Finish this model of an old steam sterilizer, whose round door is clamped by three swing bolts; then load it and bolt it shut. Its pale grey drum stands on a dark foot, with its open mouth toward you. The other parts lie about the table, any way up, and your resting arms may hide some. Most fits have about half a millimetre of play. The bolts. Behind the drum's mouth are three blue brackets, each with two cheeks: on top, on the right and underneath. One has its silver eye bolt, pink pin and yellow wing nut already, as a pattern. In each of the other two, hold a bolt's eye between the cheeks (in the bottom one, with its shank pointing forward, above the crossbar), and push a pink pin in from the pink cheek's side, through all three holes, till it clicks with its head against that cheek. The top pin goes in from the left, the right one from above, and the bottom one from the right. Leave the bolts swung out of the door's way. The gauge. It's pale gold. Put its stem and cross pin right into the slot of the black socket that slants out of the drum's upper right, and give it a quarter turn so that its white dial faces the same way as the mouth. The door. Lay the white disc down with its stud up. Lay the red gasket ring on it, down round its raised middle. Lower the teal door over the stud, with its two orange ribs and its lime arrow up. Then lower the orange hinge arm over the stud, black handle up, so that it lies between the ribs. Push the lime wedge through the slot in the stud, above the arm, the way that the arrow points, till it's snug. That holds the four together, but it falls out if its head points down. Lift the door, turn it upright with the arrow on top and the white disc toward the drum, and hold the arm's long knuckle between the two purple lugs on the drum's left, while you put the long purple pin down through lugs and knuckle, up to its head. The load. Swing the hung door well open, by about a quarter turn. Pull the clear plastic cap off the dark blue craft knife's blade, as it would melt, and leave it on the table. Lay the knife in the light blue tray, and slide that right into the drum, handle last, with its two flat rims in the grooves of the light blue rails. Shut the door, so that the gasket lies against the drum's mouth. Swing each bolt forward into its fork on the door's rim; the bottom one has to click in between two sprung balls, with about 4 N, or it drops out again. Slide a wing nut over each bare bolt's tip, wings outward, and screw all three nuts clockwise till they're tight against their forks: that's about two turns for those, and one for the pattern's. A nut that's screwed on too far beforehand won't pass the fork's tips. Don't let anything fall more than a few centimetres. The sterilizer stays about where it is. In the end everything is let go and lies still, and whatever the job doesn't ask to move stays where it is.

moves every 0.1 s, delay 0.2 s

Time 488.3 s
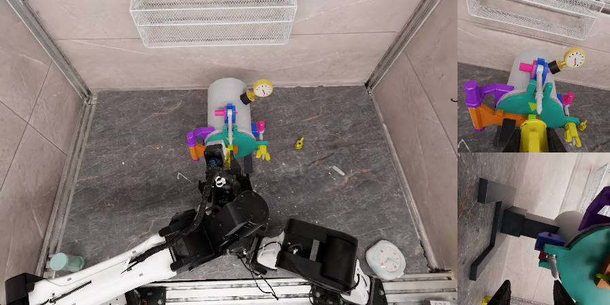C563 R499687320487507599476403503039 L497631316499526597598479506021

R523490495500511514500
R523489495500511514500
R523489494501511514500
R524489494501511514500
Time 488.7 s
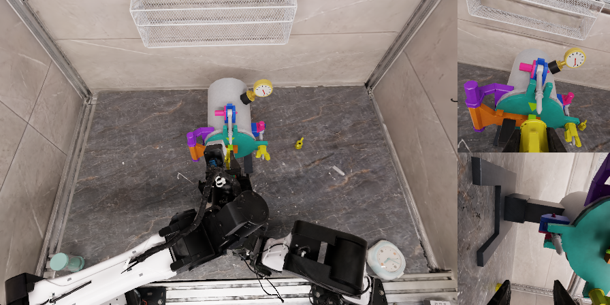C563 R505686319495508600487401507039 L497631316499526597598479506021

R523490493501510514500
R523490493502510514500
R521490494502509514500
R519490495501508513500
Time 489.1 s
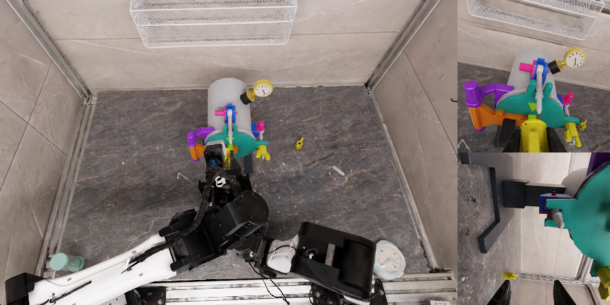C563 R511686318502508600497400508039 L497631316499526597598479506021

R517489498501506513500
R516489500501505513500
R515490502500504513500
R514492504500503512500
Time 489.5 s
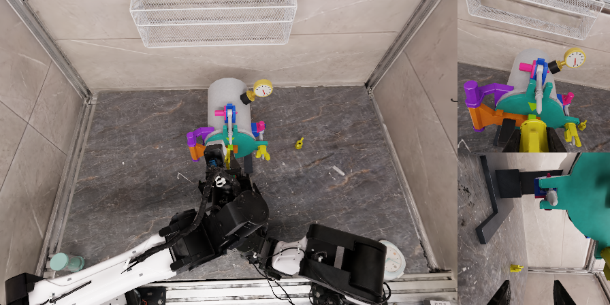C563 R516685317505509599507401508039 L497631316499526597598479506021

R513491505500503512500
R511492505500502512500
R510493504499501512500
R510492504499501512500
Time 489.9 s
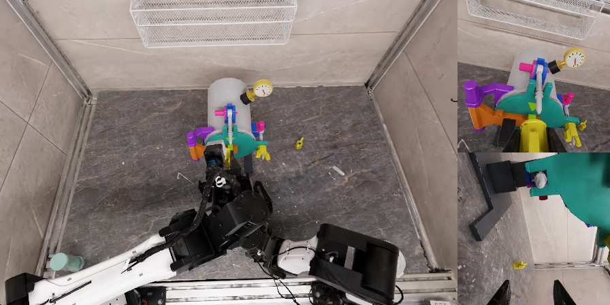C563 R519684318507510599516402509039 L497631316499526597598479506021

R510493504499501512500
R510494503498501512500
R511496503498501513500
R512495503498501513500
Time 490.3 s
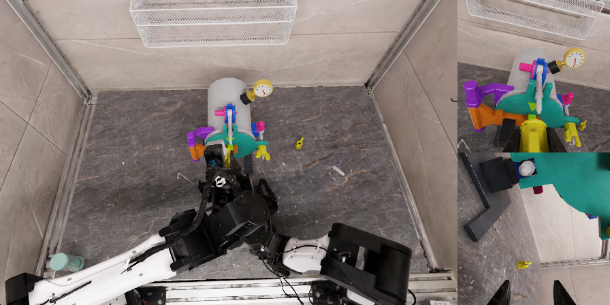C563 R522683319506513599525404511039 L497631316499526597598479506021

R513496503498502514500
R513496503498502514500
R513496502498502515500
R514496502498502515500
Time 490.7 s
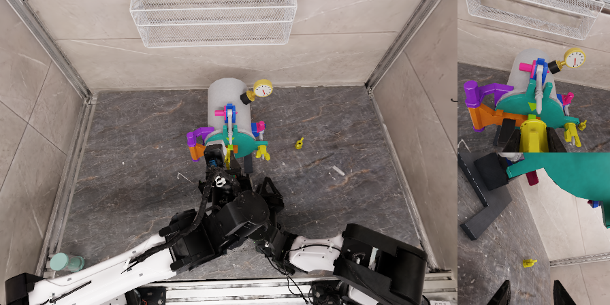C563 R525683320506516599535407513039 L497631316499526597598479506021

R514497501497502514500
R513497501497502514500
R513498500497502514500 L501497501501499498490
R514499500497503514500 L501493501503499497490
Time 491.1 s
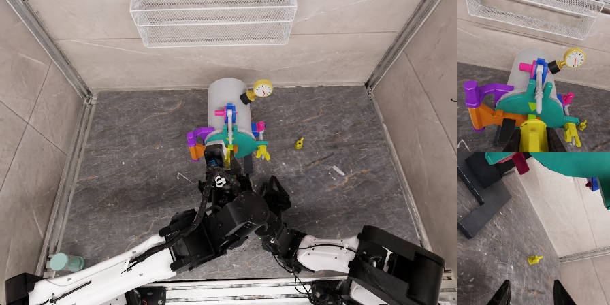C563 R529683321505520598546412516039 L497631316499526597598479506021

R514501499497503514500 L504489501506499495490
R514500499497503514500 L506487500509499494490
R514501499497503515500 L507491496511498495490
R514501498496503515500 L508494491513498497490
